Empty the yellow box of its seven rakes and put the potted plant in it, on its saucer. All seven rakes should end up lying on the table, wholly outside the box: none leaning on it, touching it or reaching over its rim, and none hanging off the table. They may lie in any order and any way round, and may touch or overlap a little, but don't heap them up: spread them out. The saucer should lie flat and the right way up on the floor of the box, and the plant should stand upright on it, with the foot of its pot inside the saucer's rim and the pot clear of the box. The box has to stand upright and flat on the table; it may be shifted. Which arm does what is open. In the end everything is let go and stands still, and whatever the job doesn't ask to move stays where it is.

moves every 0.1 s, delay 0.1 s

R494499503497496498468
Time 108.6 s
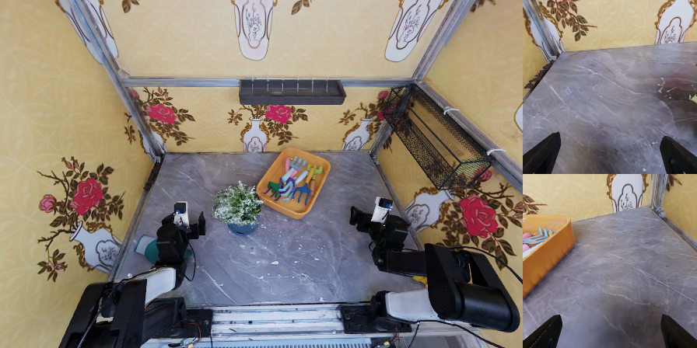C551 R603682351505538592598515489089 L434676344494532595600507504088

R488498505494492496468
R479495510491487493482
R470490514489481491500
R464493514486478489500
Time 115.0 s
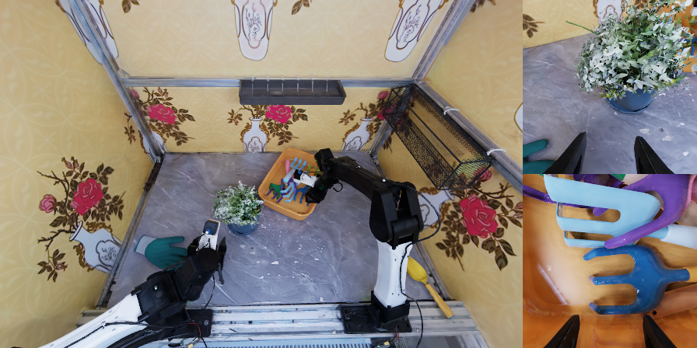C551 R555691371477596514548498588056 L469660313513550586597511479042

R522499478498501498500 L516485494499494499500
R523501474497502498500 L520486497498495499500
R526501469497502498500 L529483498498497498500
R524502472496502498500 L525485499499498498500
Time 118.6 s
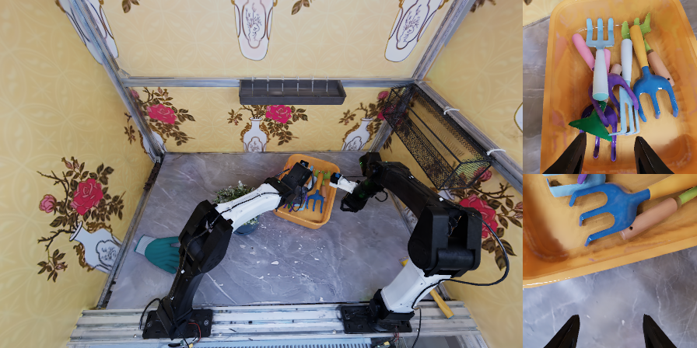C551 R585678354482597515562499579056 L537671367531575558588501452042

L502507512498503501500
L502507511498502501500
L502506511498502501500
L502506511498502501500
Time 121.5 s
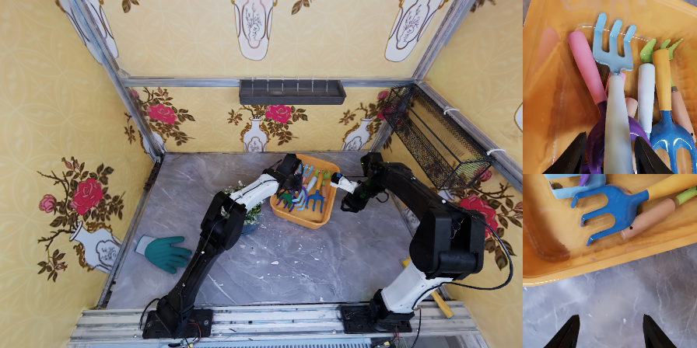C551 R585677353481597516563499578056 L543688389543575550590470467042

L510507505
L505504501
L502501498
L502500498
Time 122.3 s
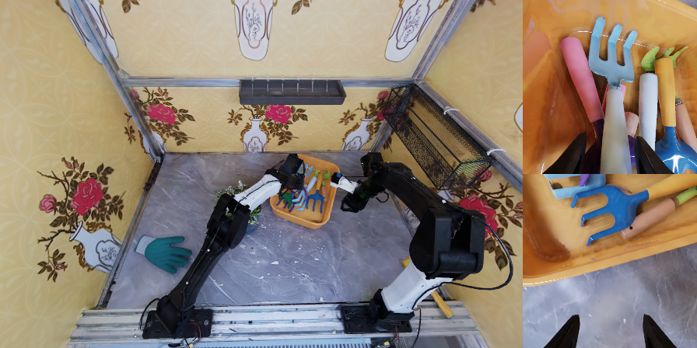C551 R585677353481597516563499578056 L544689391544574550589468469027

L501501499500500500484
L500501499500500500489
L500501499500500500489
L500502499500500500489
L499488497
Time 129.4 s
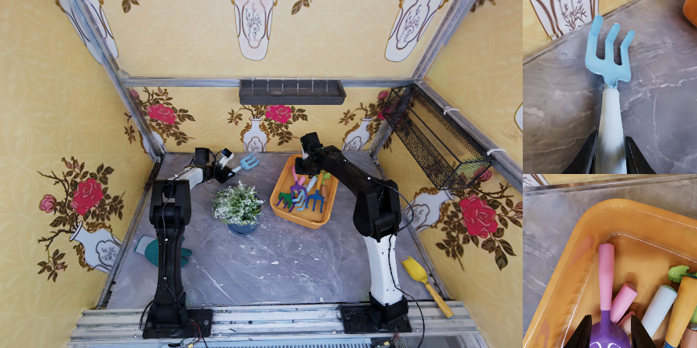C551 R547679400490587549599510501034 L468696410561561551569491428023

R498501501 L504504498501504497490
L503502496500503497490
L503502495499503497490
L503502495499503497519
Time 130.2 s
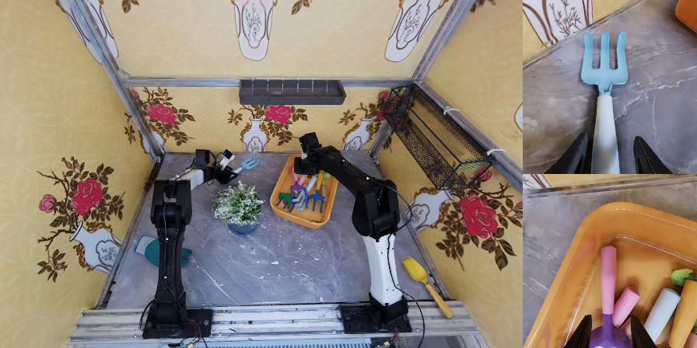C551 R546679400490586549599510501034 L469696410564558550567491426040

L488491490
L486487490
L488475493
L490470494
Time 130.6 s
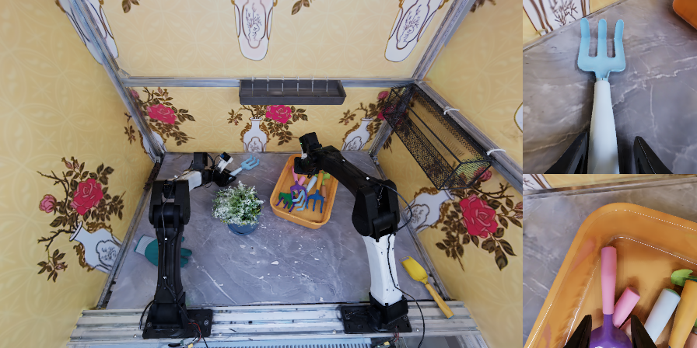C551 R546679400490586549599510501034 L466698407565559548566488426040

L493467495
L494465497
L495464498
L495465497
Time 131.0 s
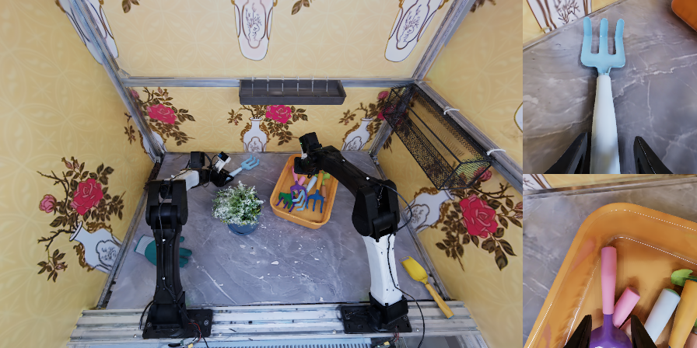C551 R546679400490586550599510501034 L465696406565559548566487426040

L495466497
L495466497
L496469498
L497472499
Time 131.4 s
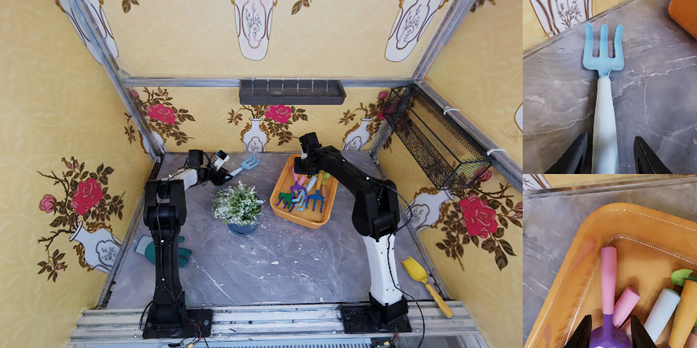C551 R546679400490586550599510501034 L464693406565559548566487426040

L498474499
L499474499
L498474500503500501500
L498474500503500501500
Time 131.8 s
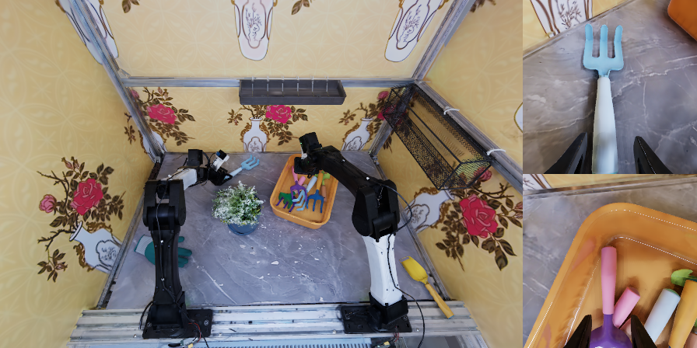C551 R546679400490586550599510501034 L464693405565560547566487426040

L498476501503500500500
L499482502
L499491502
hold
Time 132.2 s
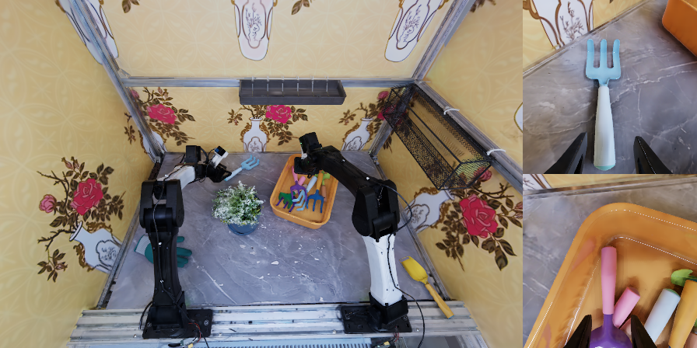C551 R546679400490586549599510501034 L463686405565558549566489426040

hold
hold
L500501502
L500502501
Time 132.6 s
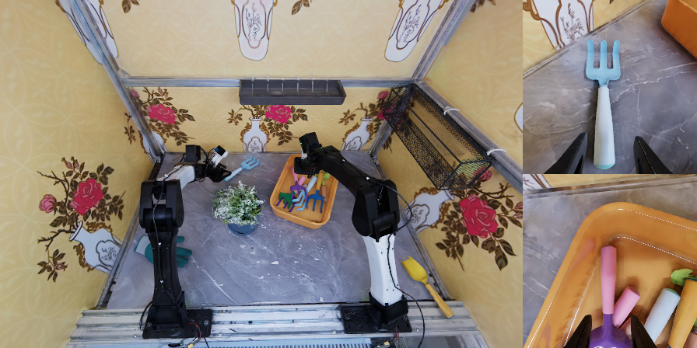C551 R546679400490586549599510501034 L463686405565559549566489426040

L500503500
L500503500
L500503501
L500503500
L500503501
L500503501
L500503500
L500503501
L500503500
L500503500
L500503500
L500503500
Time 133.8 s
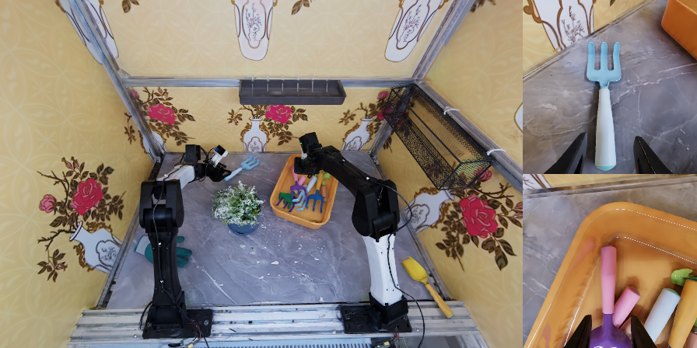C551 R546679400490586549599510501034 L463685406565558549566489426040

L500503499
R497511506 L500503500
R494523513500501500500 L500503500
R492535519 L500503499
R492541522 L500503500
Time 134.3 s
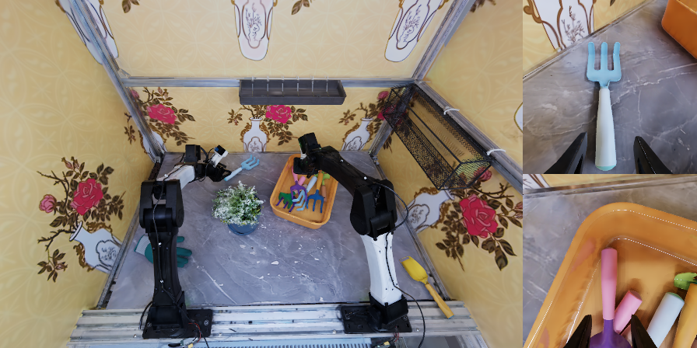C551 R545683402490587549599510501034 L463686406565558549566489426040

R493529517
R494520518
R494513519504501501500
R494511521505501501500
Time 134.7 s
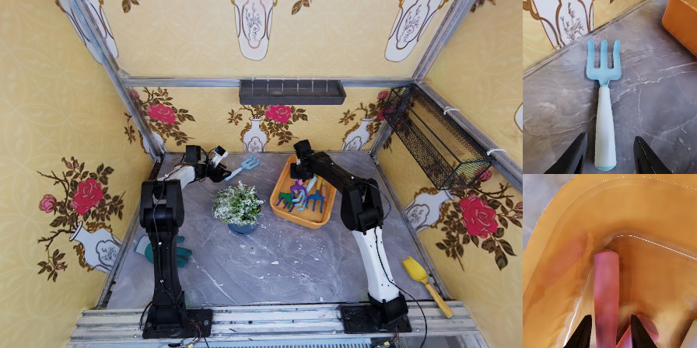C551 R544695406492588546600509501034 L463687405565558549566489426040

R495515517503501501500
R498513510
R499507507
R500501504
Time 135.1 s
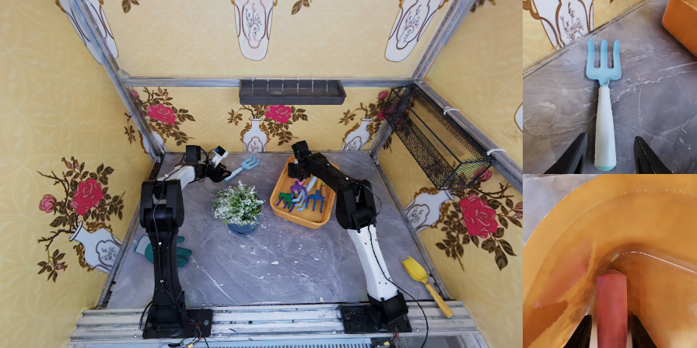C551 R543699410491587548600510501034 L463687405565558549566489426040

R501500503
R501501503
R501501503
R500501503501501500477
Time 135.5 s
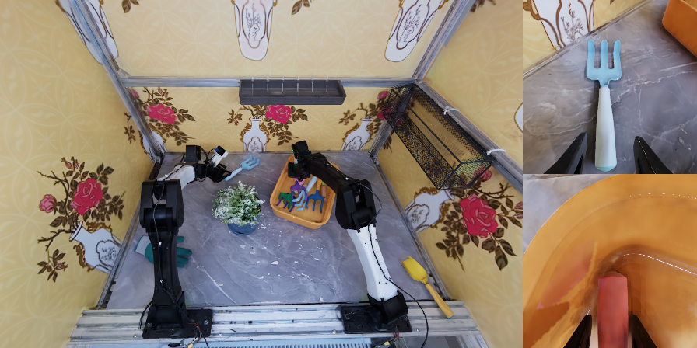C551 R543699411491587548600510501034 L463686406565558549566489426040

R501501502501501500477
R501501502501501500488
R499501501501500501488
R500488499501500501488
R501476497
R504460487
R507445476
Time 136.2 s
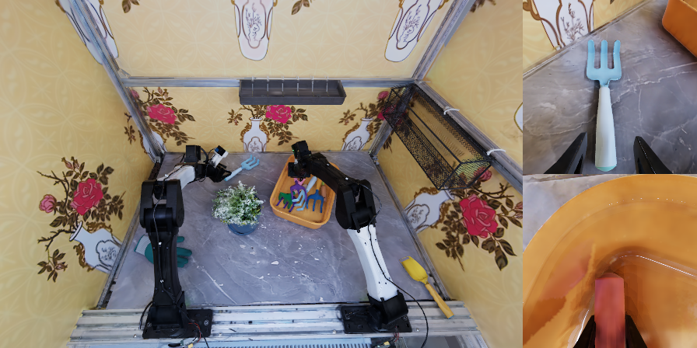C551 R543699411492587549600509500023 L463686406565558549566489426040

R508432473
R507421477
R504435487503500501490
R503458489
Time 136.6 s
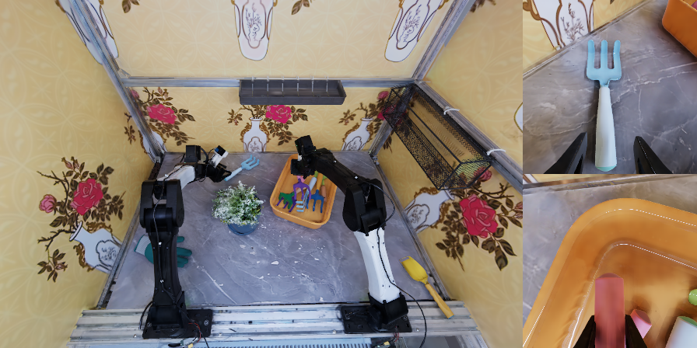C551 R545684405491586549599510500023 L463686406565558549566489426040

R502476491
R503483491
R502482493
R501481494
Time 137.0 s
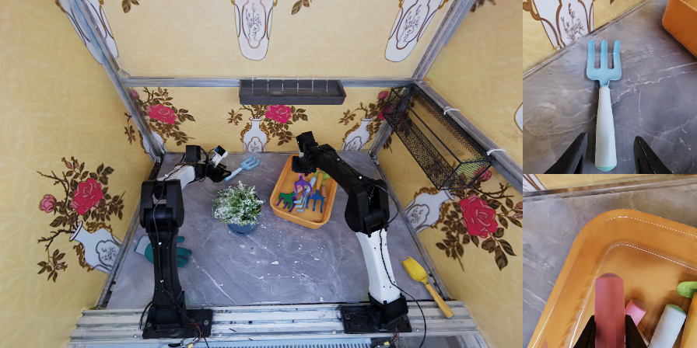C551 R545683404492587548600510500023 L463686406565558549566489426040

R501481496
R500480498503500501490
R499481500504500501490
R499488501
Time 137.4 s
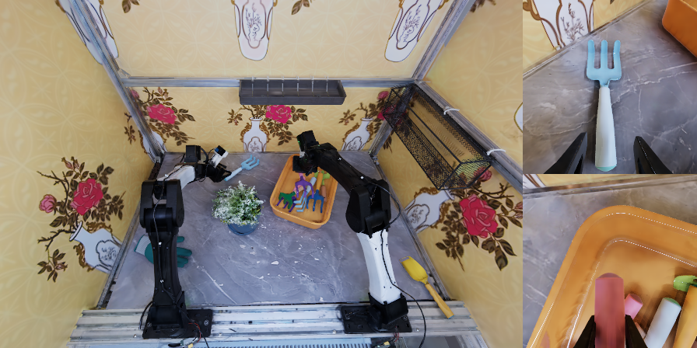C551 R545680403492587548600510500023 L463686406565558549566489426040

hold
R500508500
R500510500
R500510500
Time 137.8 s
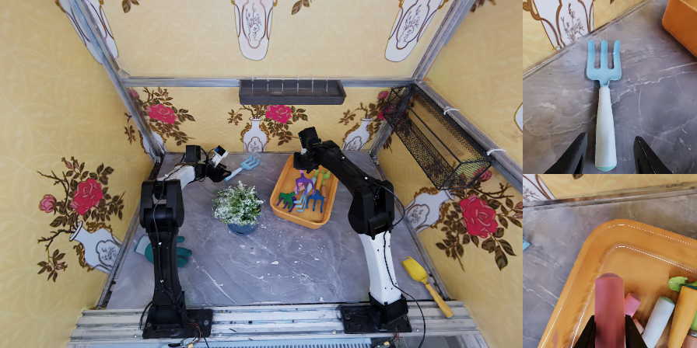C551 R545675403491586550599511500023 L463686406565558549566489426040

R500509500
R500508500
R500506501
R500506500
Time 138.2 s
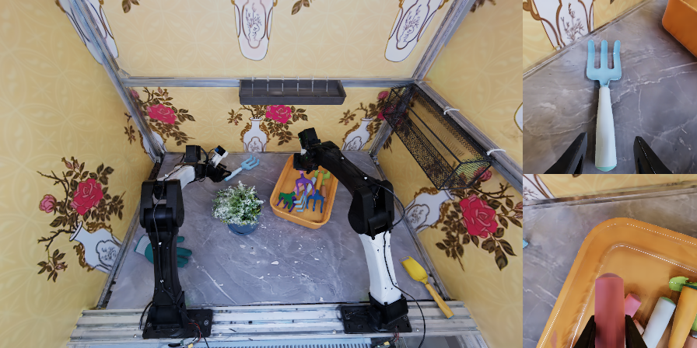C551 R545676403491586550599510500023 L463686406565558549566489426040

R500505500
R500505500
R500505500
R500505500
R500505500
R500505500
R500505500
R500504500
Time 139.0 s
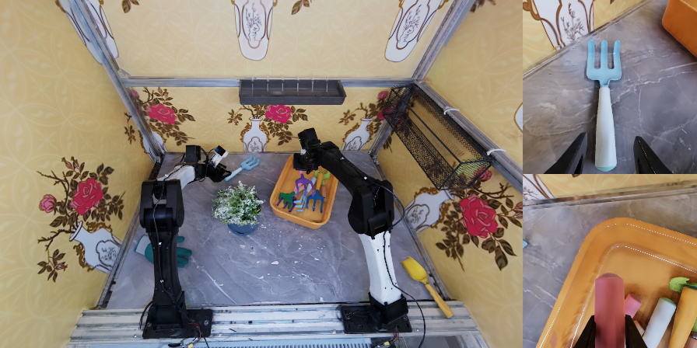C551 R545677403491586550599510500023 L463686406565558549566489426040

hold
hold
hold
hold
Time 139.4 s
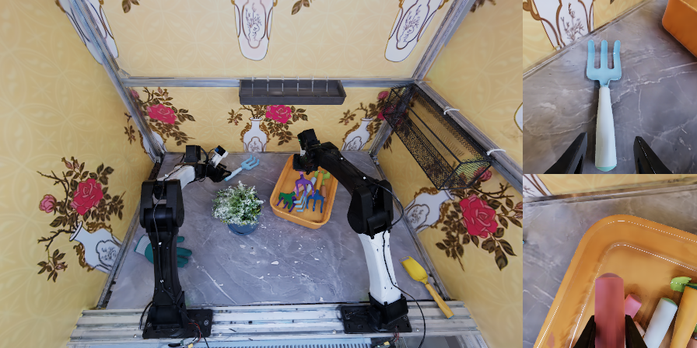C551 R545678403491586549600510500023 L463686406565558549566489426040

R506492493501499500490
R512486485
R521481474503498499490
R527465471507497500490
R528451474511496501490
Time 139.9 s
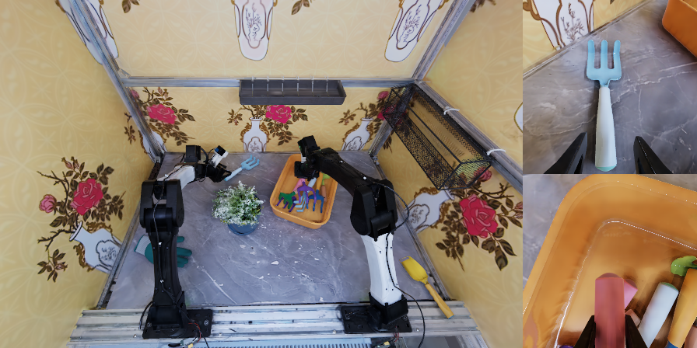C551 R548684395494590543600507500023 L463686406565558549566489426040

R521451490513497502490
R522460490512497501490
R524473482509496500490
R530481470506496499490
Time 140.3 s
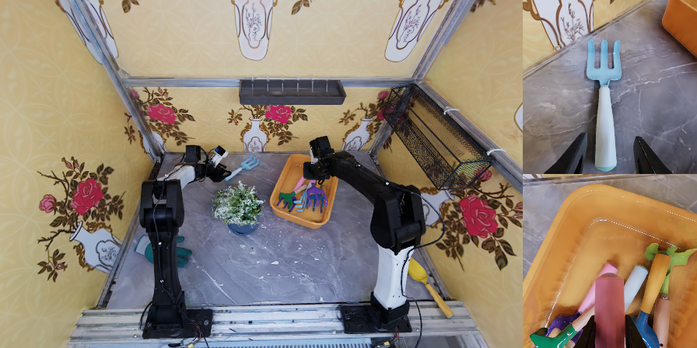C551 R555675388493586550600507502023 L463686406565558549566489426040

R525478479506497500490
R524473482509497501490
R523475481510496501490
R527481471508495500490
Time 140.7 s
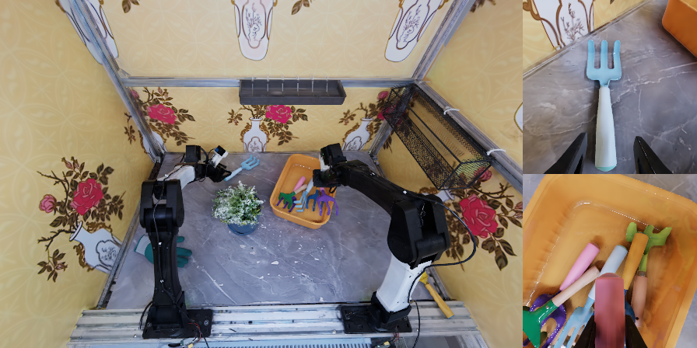C551 R564675378494586551600505503023 L463686406565558549566489426040

R522481479507496500490
R521482480508496500490
R520487478508495500490
R524493469506495499490
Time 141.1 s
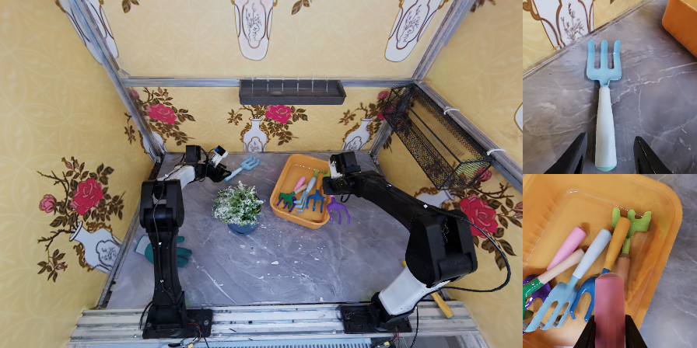C551 R571674370495585553600504505023 L463686406565558549566489426040

R520490477506496499490
R517492479507495499490
R515498477507495500490
R517506469506495499490
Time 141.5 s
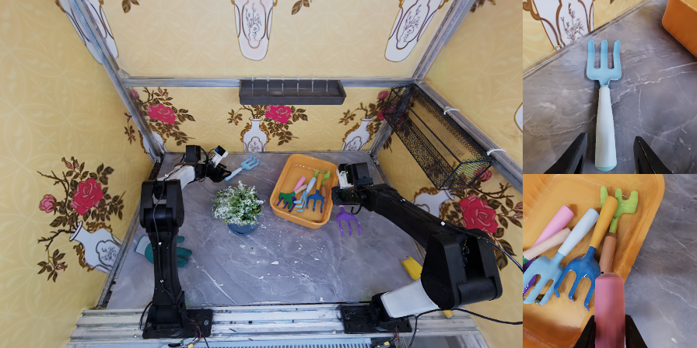C551 R577676361495584554600502507023 L463686406565558549566489426040

R514501478506496499490
R510504483507495499490
R508509485507495500490
R509518478506495499490
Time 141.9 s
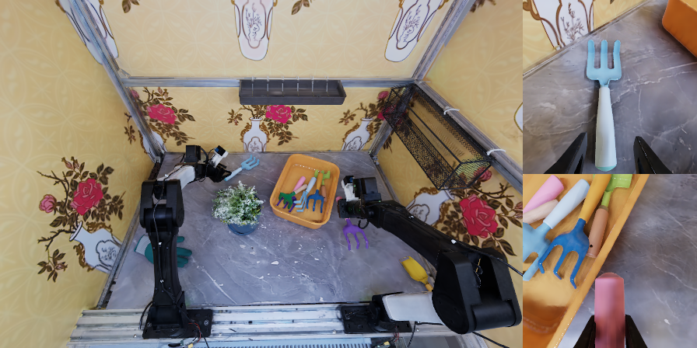C551 R582682351495584554600500509023 L463686406565558549566489426040

R507511484506496499490
R504513493507495500490
R502517501508496500490
R502519502507496500490
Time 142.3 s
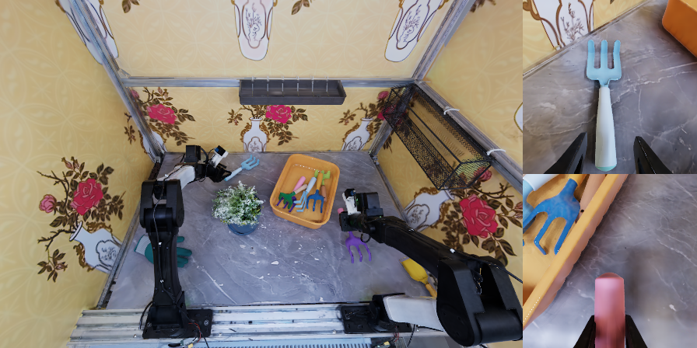C551 R584690344496584554599498511023 L463686406565558549566489426040

R500520503506497500490
R500516507506497500490
R500507509507498501490
R500500508506498501490
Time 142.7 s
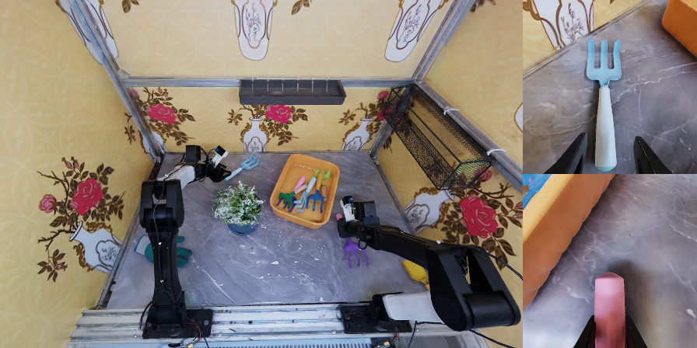C551 R584699343495584554599497512023 L463686406565558549566489426040

R500494507505498501490
R500494505504498501490
R500495502503498501518
R500496502503498501518
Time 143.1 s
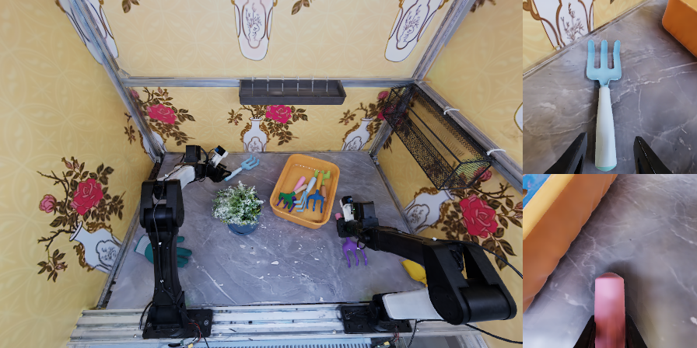C551 R584699344495582557599497512025 L463686406565558549566489426040

R500496501502498500514
R500498499
R501486492
R502474485
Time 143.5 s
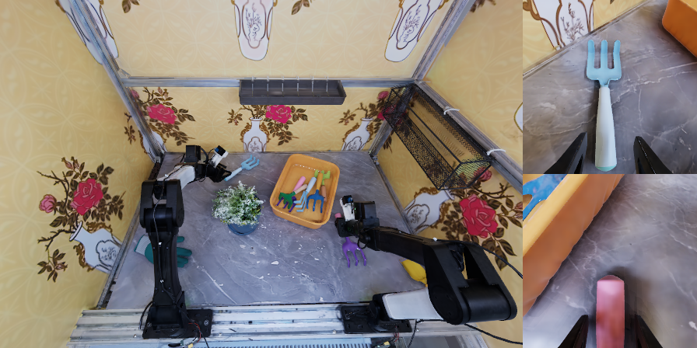C551 R584698345494581558599497514040 L463686406565558549566489426040

R502463483499501501500
R502462481496502501500
R497468490491506506488
R493470499488511510488
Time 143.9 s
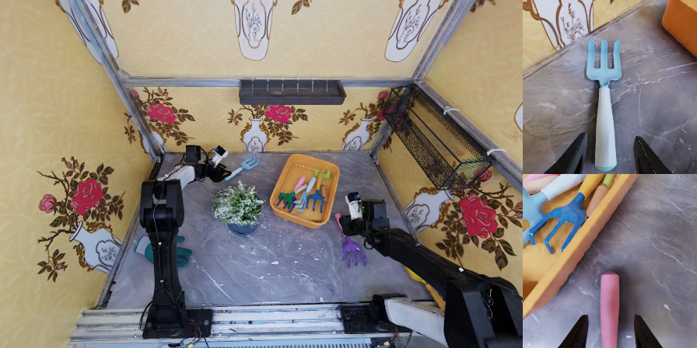C551 R584686342493578562599497514038 L463686406565558549566489426040

R485474510486515515493
R480479515484518517500
R474487519483519519500
R472491521483519519500
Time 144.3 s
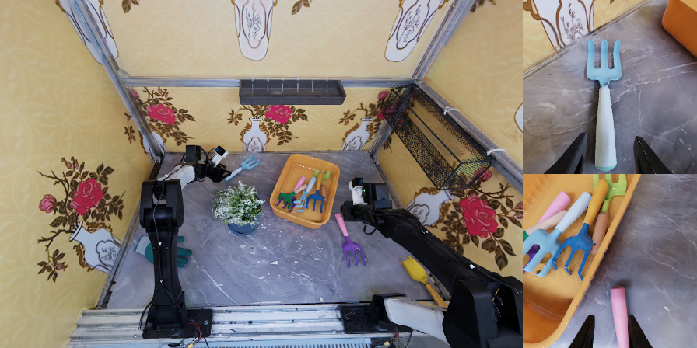C551 R581675349490581558599510502029 L463686406565558549566489426040

R480497512487515514500
R479500515488516514500
R477502518487517515500
R480501517489514512500
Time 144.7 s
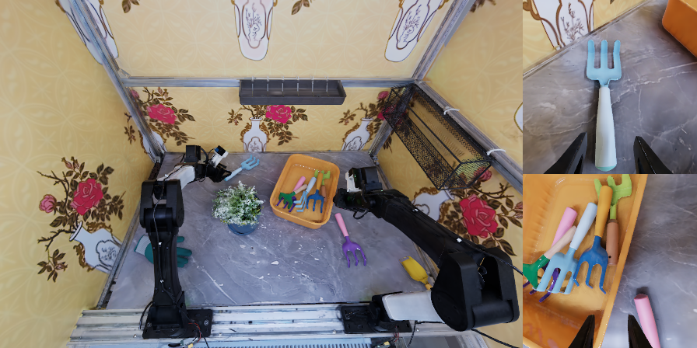C551 R574672357485585550595526484029 L463686406565558549566489426040

R478503521490514513500
R476506521489515514500
R479506518490513512500
R479509518490513512500
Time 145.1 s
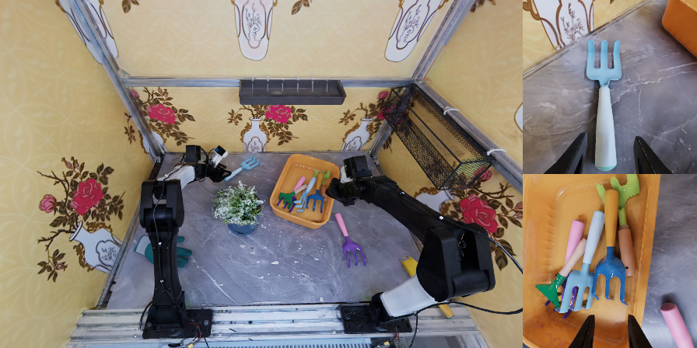C551 R569673364481586547590535473029 L463686406565558549566489426040

R482510513490513511500
R482510516491512511500
R484510512492510509500
R486509509493508507500
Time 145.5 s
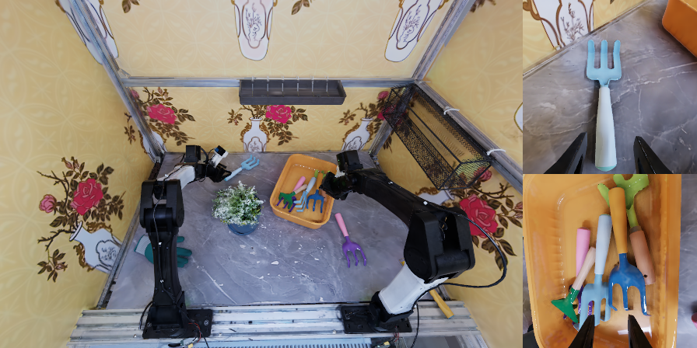C551 R565675370477587544582542461029 L463686406565558549566489426040

R487507508494507506500
R487506509495506505500
R488506508495506505500
R489507507495506504500
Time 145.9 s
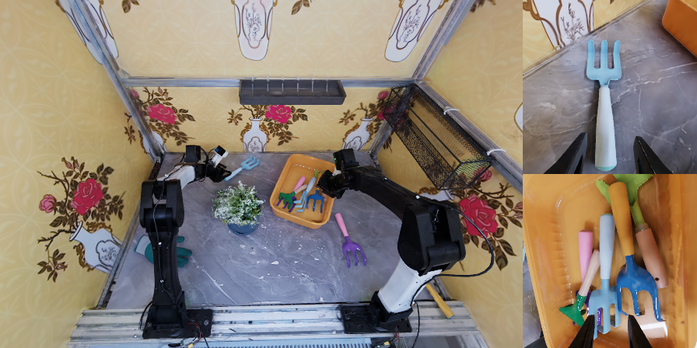C551 R562677373474587542577545454029 L463686406565558549566489426040

R489507507495505504500
R489506508495505504500
R490506506496504503500
R492505503496503502500
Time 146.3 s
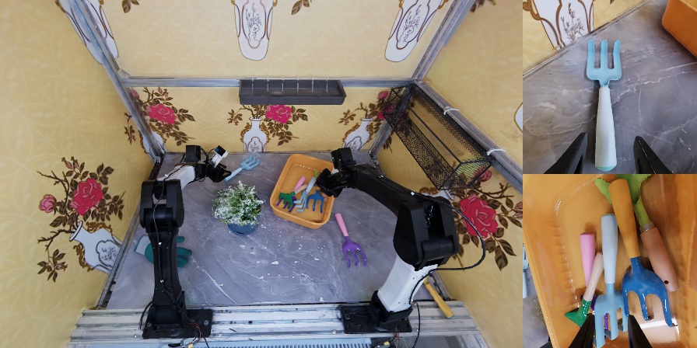C551 R561678375472587542573547451029 L463686406565558549566489426040

R493504501497502501500
R494504501497501500500
R494504501
R494504501
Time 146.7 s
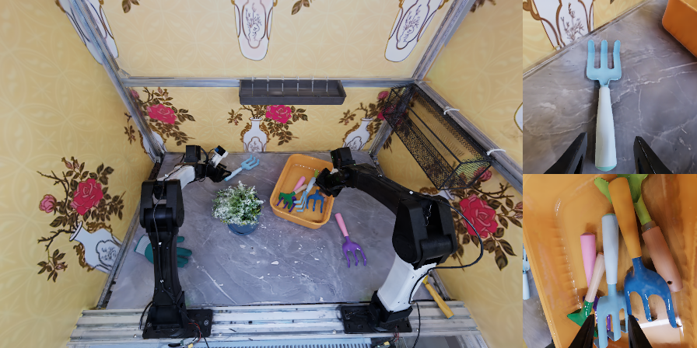C551 R560678376472587541572548450029 L463686406565558549566489426040

R496504499
R499504498
R501502498
R502501499
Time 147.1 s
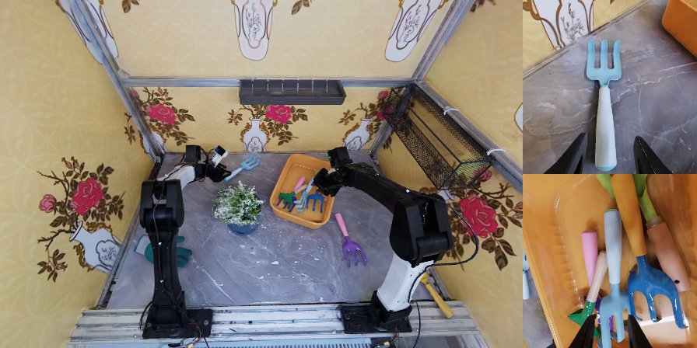C551 R559679376472587540572547449029 L463686406565558549566489426040

hold
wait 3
R498510505501499500500
R497521510501497500500
R493532516501496500500
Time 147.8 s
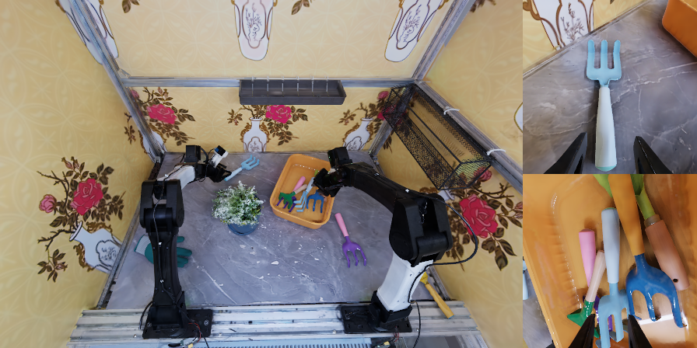C551 R558681376472588538572546448029 L463686406565558549566489426040

R489538519501495500500
R488533520503496500500
R486523520505496501500
R488514519506497501500
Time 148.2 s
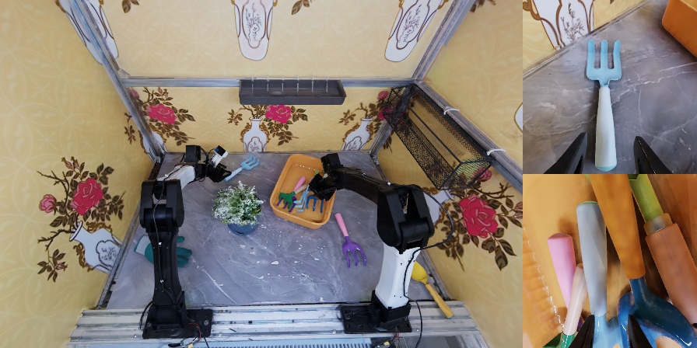C551 R556694380471589535573544448029 L463686406565558549566489426040

R490512516505497501500
R494509511504498501500
R496504507503498500500
R497499505503499500500
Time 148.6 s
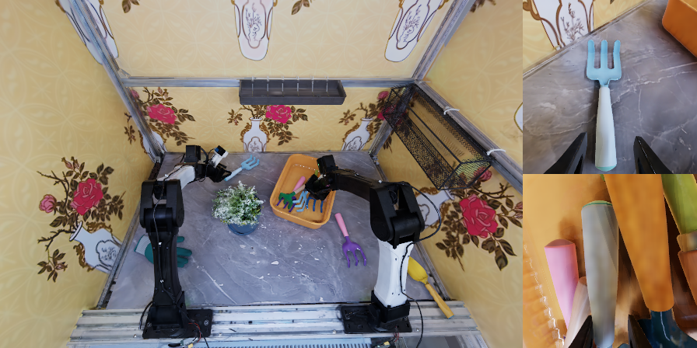C551 R554698383471588536573545449029 L463686406565558549566489426040

R498498505503499500500
R498498505503499500500
R498498504503499500500
R499499503502499500479
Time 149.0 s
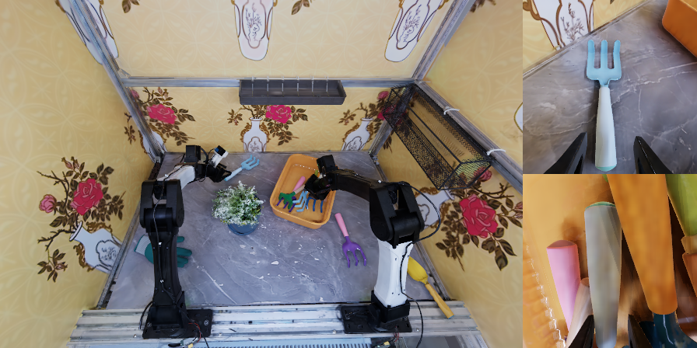C551 R554698383470588537573546450029 L463686406565558549566489426040

R499500502501499500479
R500500501501499500489
R500501500500499500490
R500489500500499500490
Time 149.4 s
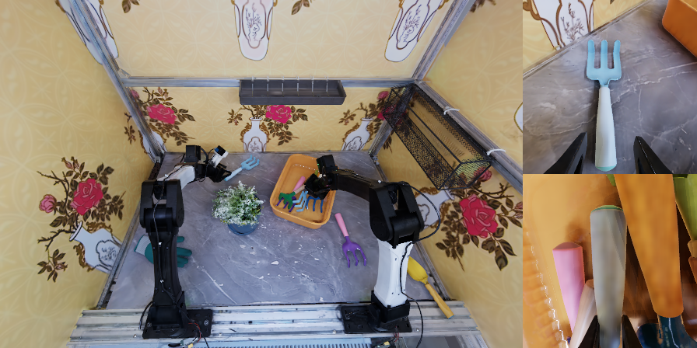C551 R554697384470588538573547451018 L463686406565558549566489426040

R500478500
R500461499
R501447498
R501437496
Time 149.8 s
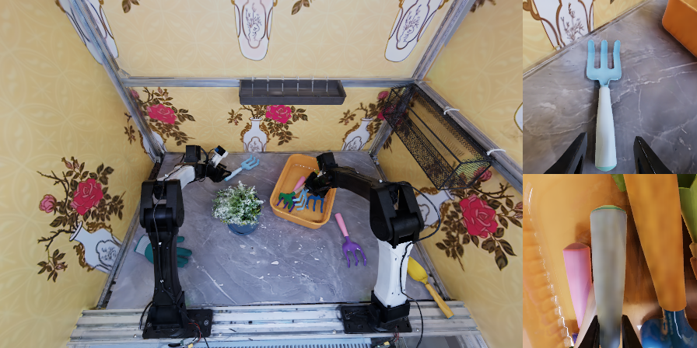C551 R553694385470588537574546451018 L463686406565558549566489426040

R502429494
R502443493
R502462491
R503481489
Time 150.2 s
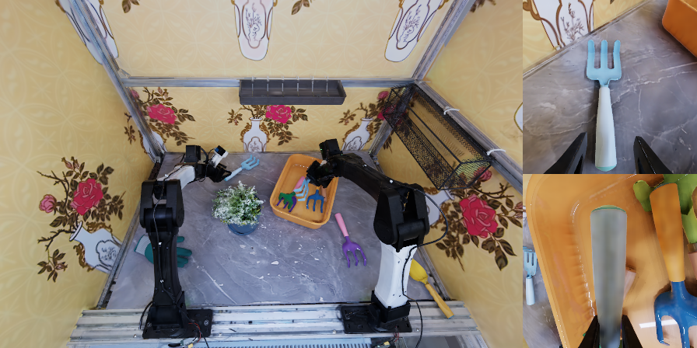C551 R553679386470587539574547452018 L463686406565558549566489426040

R503490489
R502488493
R502487496
R501487498
